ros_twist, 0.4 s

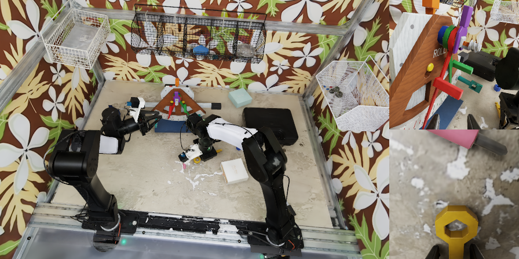R 297 -26 14, 1 0 -100, 86 50 1, 30. L 384 178 174, 54 -84 -4, -82 -54 20, 29. Camera -158 2 876, 57 2 -82, 8 -100 3

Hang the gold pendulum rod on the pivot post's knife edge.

right_twist: {linear: {x: -0.001, y: 0.000, z: 0.000}, angular: {x: 0.00, y: 0.00, z: 0.01}}
right_gripper: {position: 0.026}
left_twist: {linear: {x: 0.000, y: 0.000, z: 0.000}, angular: {x: 0.00, y: 0.00, z: 0.00}}
left_gripper: {position: 0.029}
